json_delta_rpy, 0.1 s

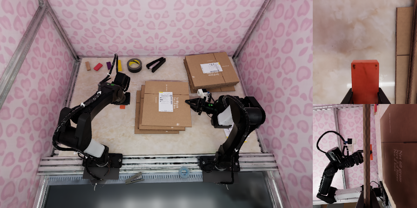R 306 -138 117, 29 96 -3, -8 -1 -100, 6. L 314 226 92, 32 2 -95, 1 -100 -1, 29. Camera -158 34 941, 48 0 -88, 3 -100 1

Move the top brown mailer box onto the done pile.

{"right": {"position": {"x": -0.1, "y": -0.1, "z": -0.5}, "grip": 0.00}, "left": {"grip": 0.13}}
